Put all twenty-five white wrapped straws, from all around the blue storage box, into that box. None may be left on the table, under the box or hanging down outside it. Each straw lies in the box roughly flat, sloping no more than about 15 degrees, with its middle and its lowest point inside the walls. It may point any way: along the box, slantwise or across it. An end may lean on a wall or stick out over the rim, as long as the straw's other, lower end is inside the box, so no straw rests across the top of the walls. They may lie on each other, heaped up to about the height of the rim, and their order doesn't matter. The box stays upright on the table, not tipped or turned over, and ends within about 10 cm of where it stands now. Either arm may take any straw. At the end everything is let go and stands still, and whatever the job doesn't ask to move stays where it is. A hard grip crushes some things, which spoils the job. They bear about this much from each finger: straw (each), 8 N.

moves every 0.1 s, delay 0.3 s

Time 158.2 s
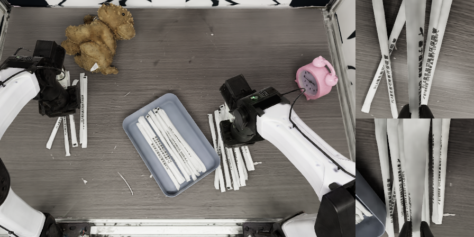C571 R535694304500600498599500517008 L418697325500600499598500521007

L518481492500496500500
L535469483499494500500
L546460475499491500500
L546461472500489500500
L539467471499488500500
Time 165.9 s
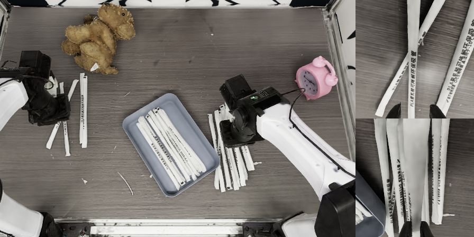C571 R535694304500600498599500517008 L410701321500600499597501523026

hold
R495493500500498500500 L500504500
R489486500500496500500 L500507501500501500500
R477478500500494500500 L499513501500502500500
R466472501501491501500 L499517501500503500500
R470476500500493500500 L499514502
R470481498499493500500 L500512503
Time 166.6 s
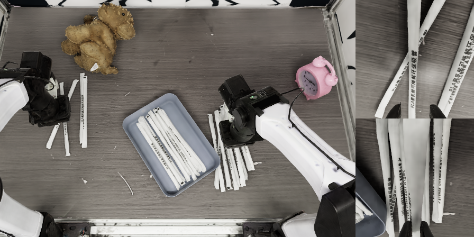C571 R532692304500600498598500519008 L410703320500600498598501522026

R468484496498494499500 L500510504
R461483497499492499500 L500511503
R471485497500495500500 L500509502
R471489498500495500500 L500507503
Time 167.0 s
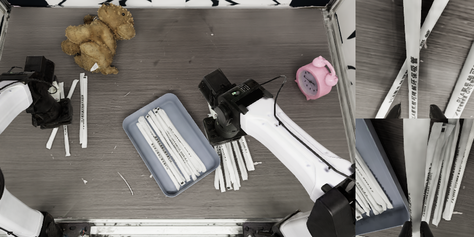C571 R521686304500600499595500530008 L410707320500600497598501520026

R469493497499494499500 L500505503
R459495499499492499500 L500505503
R467496498500494500500 L500504501
R472503498500494500500 L500503501
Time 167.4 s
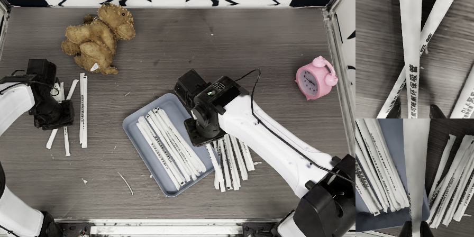C571 R510684304500600498593500537008 L410710320500600498598501520026

R473510499500494500500 L500502500
R465517501500492500500 L500502500
R471513502501494501500 L500502500
R475517503502493502500 L500502500
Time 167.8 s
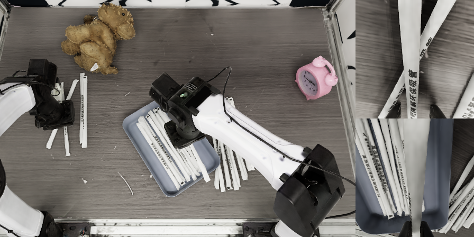C571 R500686303502600497589500545008 L410710320500600498598501520026

R479522505503493503500 L500502500
R480526505503493503500 L500503500
R485534503501494502500 L500502500
R488536502501496501500 L500502500
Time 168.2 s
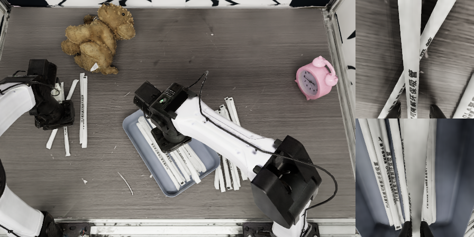C571 R493692302503600496586499551008 L410710320500600498598501520026

R491527503502497502500
R491518503502498503500
R492508503502498503520 L500502500501500500481
R493504503502499502520 L500501500501500500481
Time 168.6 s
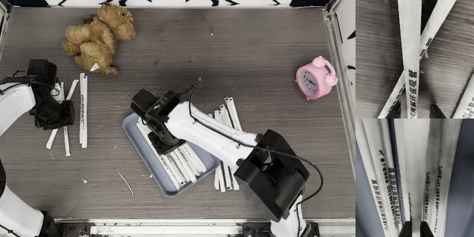C571 R491704303503600496584499554008 L410710320500600498598501520026

R503491500501501501512 L500502500500500500491
R512480498500504500500
R523470497500507500489
R530459496501508501488
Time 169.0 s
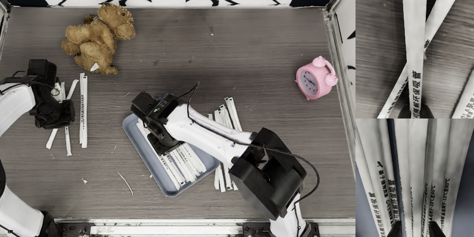C571 R490706303501600498584500554027 L410710321500600499598500520007

R535453497502510502493
R526462497501508502500
R528468495500508501500
R532472494499508500500
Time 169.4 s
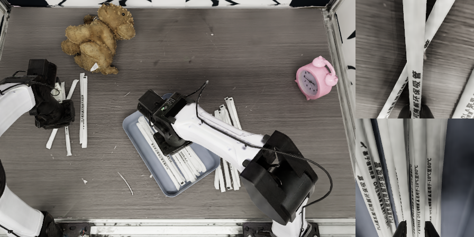C571 R495700302502600497586500551016 L410710321500600499598500520007

R539470492499509499500
R531471494500508500500
R532474493501507501500 L500498499
R536479492500508501500 L501494499
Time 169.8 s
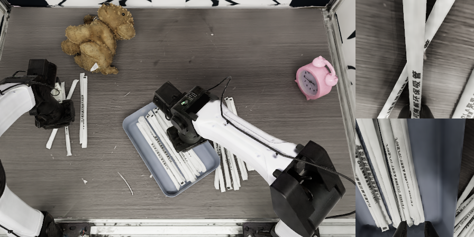C571 R506691302502600497591500542016 L410710321500600499598500520007

R544481491500509500500 L502490499
R533482494500507501500 L502490499
R529495494501505501500 L504483500
R530508494501505501500 L506476500
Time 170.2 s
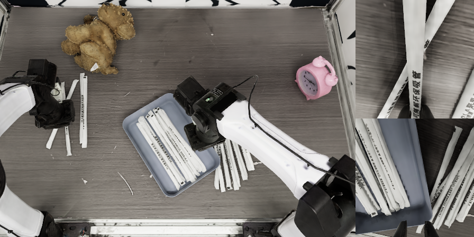C571 R515686301501600498594500535016 L410710321500600499598500520007

R533517493500506501500 L508471503
R522509500502505502500 L506472505
R508508505505503503500 L509471505
R499510507506502504500 L509471504503499500500
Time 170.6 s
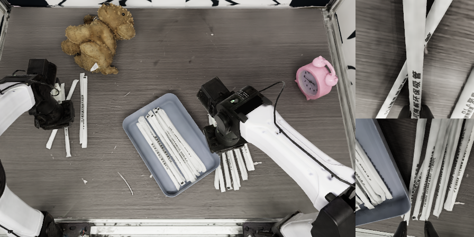C571 R527688298503600495596499526016 L410709320500600496598501520007

R499513505505502503500 L510470505503499500500
R499511505504502503500 L509471505504499500500
R498507507505502503500 L508473505503499500500
R498506506504503503500 L507475504503499500500
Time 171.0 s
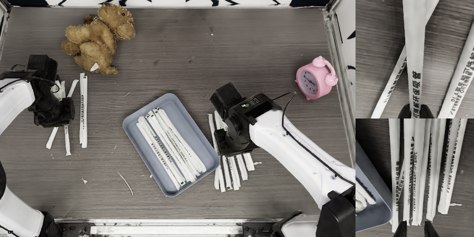C571 R532694297503600494598499522016 L411706320500600496598501520007

R499505506503503502500 L506476504503499500500
R499505505503503502500 L506477504503499501500
R499506505502503502500 L506477504503499501500
R500507503502503501500 L507476505504499500500
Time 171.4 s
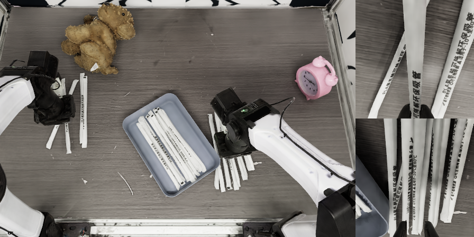C571 R532698297502600496598499521016 L413703321500600496598501520007

R500505503501503501500 L506478505504499500500
R499502503 L505479504504499500500
R499500503 L504480504504499500500
R499499503 L504481504504499500500
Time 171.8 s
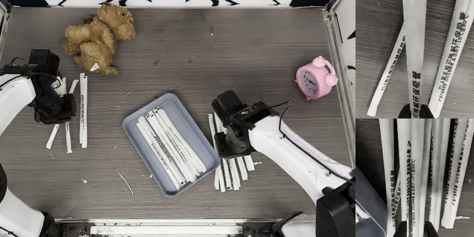C571 R532700298501600497598500519016 L414701321500600495598501520007

R500499502 L504481505504500500500
R500499502 L504481505504500500500
R499499502 L503484505504500500500
L502490502
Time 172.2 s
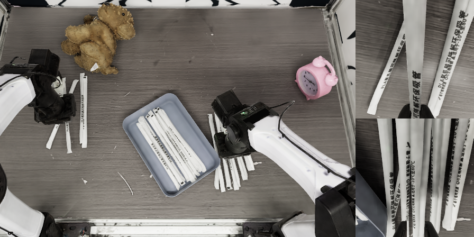C571 R532700298501600497598500519016 L414701321500600495598501520007

L501497499
hold
hold
hold
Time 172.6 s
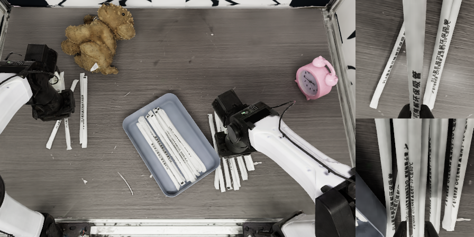C571 R532700298501600498598500518016 L415696322500600499598500520007

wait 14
R501504500
R501508500
R501512500
R502516498
R504517496
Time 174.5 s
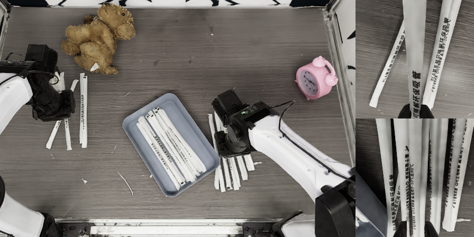C571 R532700299501600498598500518016 L415696322500600499598500520007

R504515495
R503513496
R503513496
R504513495
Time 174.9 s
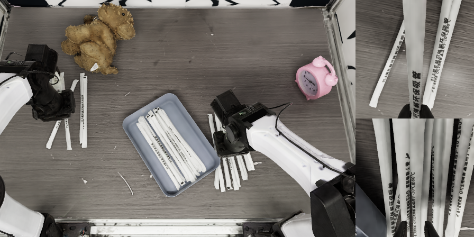C571 R532704299500600499598500517016 L415696322500600499598500520007

R504513494
R504511494
R504509494
R504508494
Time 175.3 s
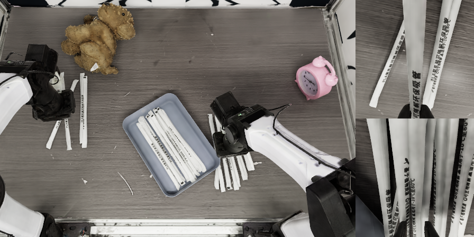C571 R532706300500600499598500517016 L415696322500600499598500520007

R504507493
R504507493
R504507493
R504507493
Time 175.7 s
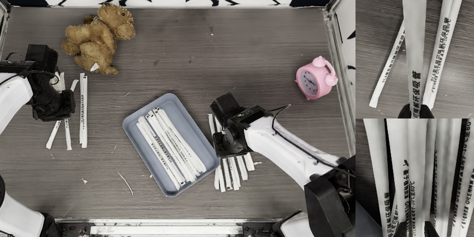C571 R532707300500600499598500517016 L415696322500600499598500520007

R504507493
R504506493
R504506493
R504506493
R504506493
R504506493
R504506493
R505504493
R505503493
R506503493
R506503493
R506503494
R507504494
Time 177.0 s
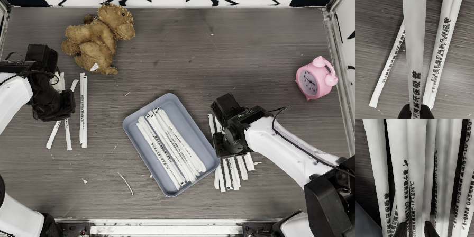C571 R532707300499600499599501517016 L415696322500600499598500520007

R506504494
R506505494
R506505494
R507506494
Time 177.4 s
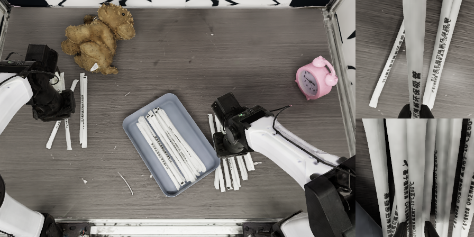C571 R532707300498600499599502517016 L415696322500600499598500520007

R507506493
R507506493
R507506493
R507506493
R507506493
R507505493
R507506493
R507506493
R507506493
R507506493
R506503493
R506500493
R505499493
R504498494
R504498493
R505498494
R505498494
R505498494
R505498494
R505498494
R505498494
R504498494
R505498494
R505498494
R505495494
R505492494
R505491494
R505491494
R504492494
R502492498
R501493500
R501495501
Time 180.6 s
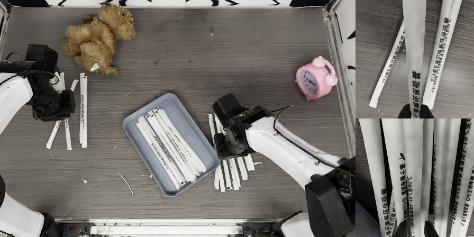C571 R532707298500600497599501517016 L415696322500600499598500520007

R500496503
R500498503
R499498503
R499499502
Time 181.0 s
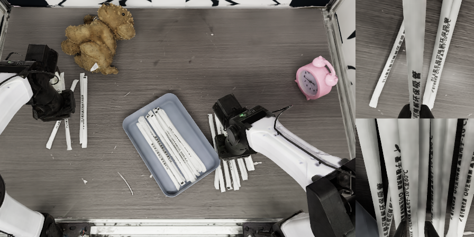C571 R533707298501600496599500517016 L415696322500600499598500520007

R499499502
R499499503
R500499503
R500499503
R499499503
R499499502
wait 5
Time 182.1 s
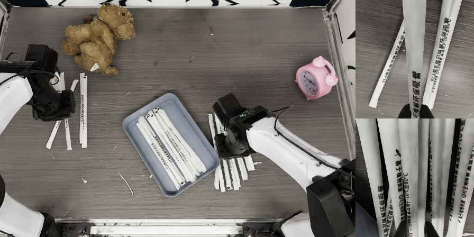C571 R533706298500600498599500517016 L415696322500600499598500520007

R501501499
R501502499
R501503499
R500504499
R500504499
R500504500
R501504499
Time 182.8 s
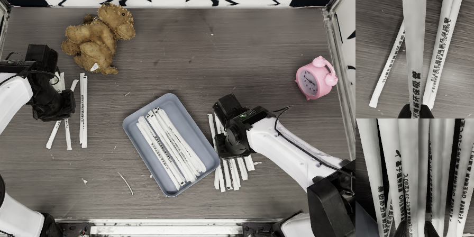C571 R533707298500600498599500517016 L415696322500600499598500520007

R501505499
R501505499
R500505499
R500505499
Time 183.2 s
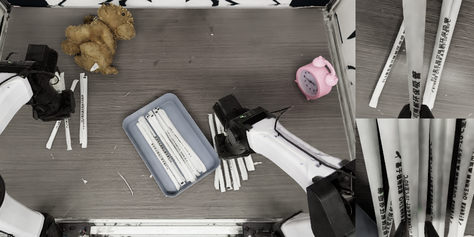C571 R533707299500600498599500517016 L415696322500600499598500520007

R500505499
R501505499
R501504499
R501504498
